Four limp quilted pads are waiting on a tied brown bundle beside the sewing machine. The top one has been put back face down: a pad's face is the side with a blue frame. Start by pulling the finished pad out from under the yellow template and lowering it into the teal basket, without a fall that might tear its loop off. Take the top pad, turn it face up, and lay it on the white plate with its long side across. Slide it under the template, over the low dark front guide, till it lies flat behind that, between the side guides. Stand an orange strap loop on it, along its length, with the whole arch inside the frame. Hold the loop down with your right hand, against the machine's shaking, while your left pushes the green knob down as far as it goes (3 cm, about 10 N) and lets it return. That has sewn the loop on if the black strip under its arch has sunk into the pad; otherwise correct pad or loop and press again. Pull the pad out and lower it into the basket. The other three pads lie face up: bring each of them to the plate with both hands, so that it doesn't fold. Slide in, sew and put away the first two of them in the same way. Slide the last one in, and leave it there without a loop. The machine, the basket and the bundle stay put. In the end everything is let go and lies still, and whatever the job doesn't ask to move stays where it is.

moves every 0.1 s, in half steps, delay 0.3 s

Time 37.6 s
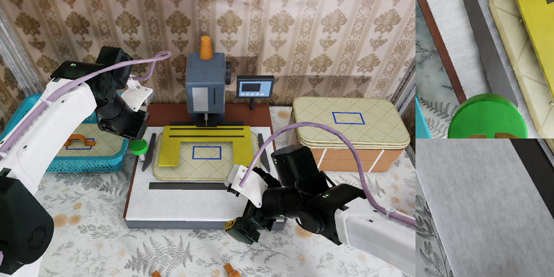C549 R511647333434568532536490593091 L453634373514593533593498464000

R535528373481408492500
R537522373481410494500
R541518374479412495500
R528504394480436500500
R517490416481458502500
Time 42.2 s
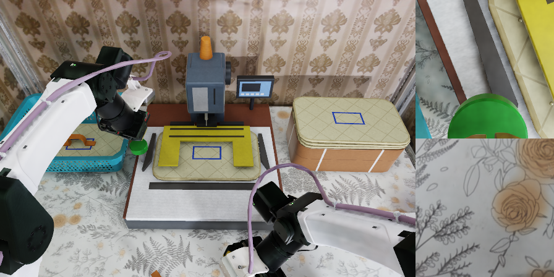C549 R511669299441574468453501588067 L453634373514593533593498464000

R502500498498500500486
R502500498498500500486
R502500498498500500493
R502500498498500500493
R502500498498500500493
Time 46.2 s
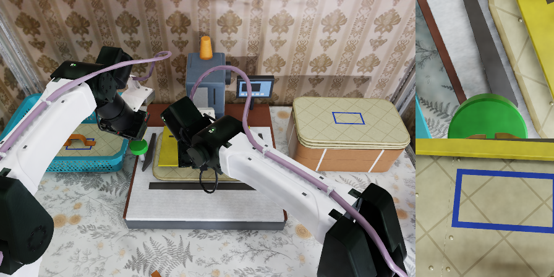C549 R493641363496579561600501504051 L453634373514593533593498464000

R502460519519510498490
R502462519518508500490
R504472517514506501490
R506486512508504500490
R502488509506502501490
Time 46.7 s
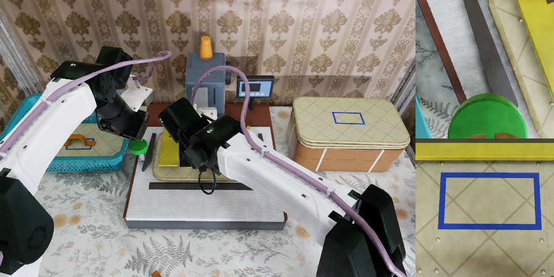C549 R494638364501577563600500499051 L453634373514593533593498464000

R499490506
R497492503
R498494502
R498496502
hold
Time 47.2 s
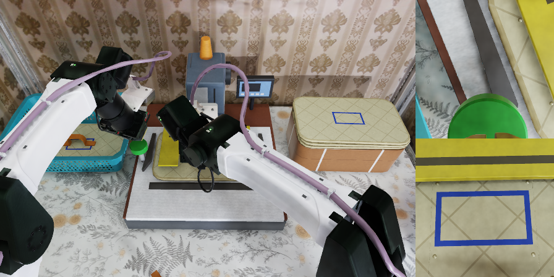C549 R495637365504574567600498496051 L453634373514593533593498464000

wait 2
R501512523
R501528543
R501544562
R502570566
R505578550491498494490
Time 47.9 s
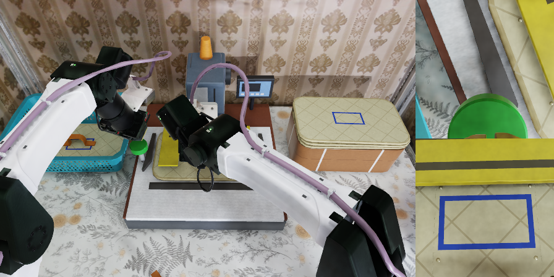C549 R494635366503573568600500496051 L453634373514593533593498464000

R502576535491494496490
R496562528492492498490
R494554525494492499490
R495562521492494498490
R498566518491494496490
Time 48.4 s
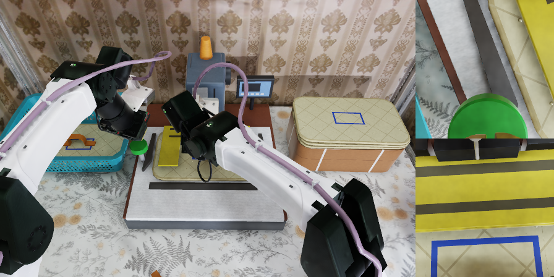C549 R495641375504572569600501494051 L453634373514593533593498464000

R498562516492494498490
R497554514492494498490
R499554512492494498490
R502562509491494496490
R503568507491494496490
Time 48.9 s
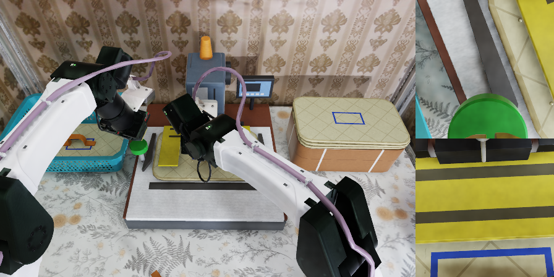C549 R494644378503572570600501494051 L453634373514593533593498464000

R503570503489494495490
R506570499487494493490
R506566499487494493490
R506564499487496493490
R506564499487496493490
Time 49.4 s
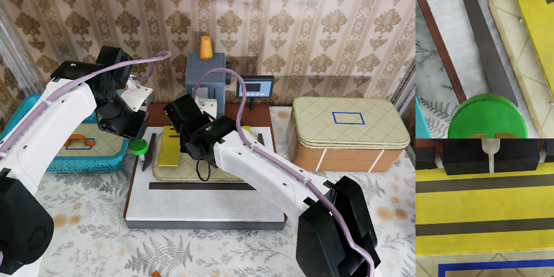C549 R494645379502570571600503495051 L453634373514593533593498464000

R507566497487496493490
R507558497487496493490
R505538497491496496490
R502520498494498499490
R502518498
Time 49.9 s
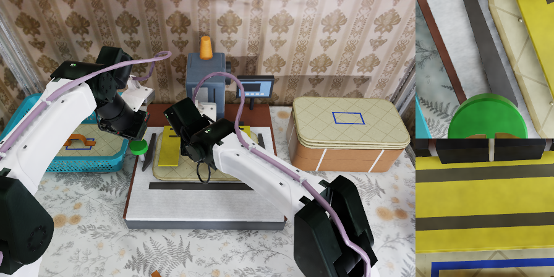C549 R494649379502572569600501495051 L453634373514593533593498464000

R502518498
R504518499
R504518499
R504516499
R504516499
R504516499
R504516499
R504516499
R504516499
R504516499
R504516499
R504516499 L500520502
R504516499 L499540504
R504516499 L498552508
R504516499 L501546515
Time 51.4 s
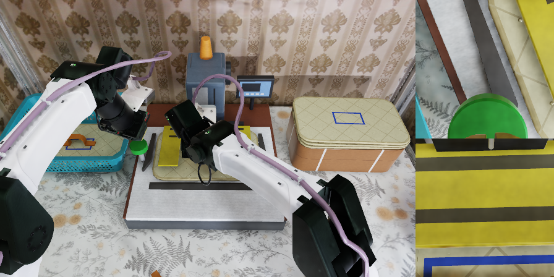C549 R494650379502573569600500496051 L453634373514593533593498464000

R504516499 L501534521509500498500
R504516499 L503540523509500498500
R504516499 L503550525507500497500
R504516499 L504556528506500499500
R504516499 L504562528
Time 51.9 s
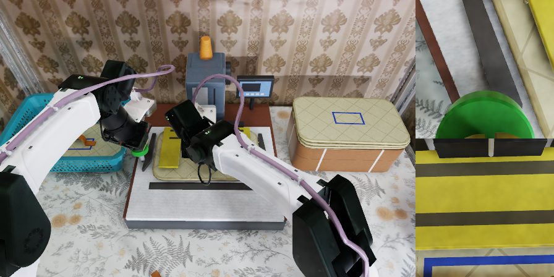C549 R494650379502573569600500496051 L453642372514594531593498464000

R504516499 L506572530
R504516499 L503578531
R504516499 L505582534
R502516498 L505574534
R504516499 L505566534
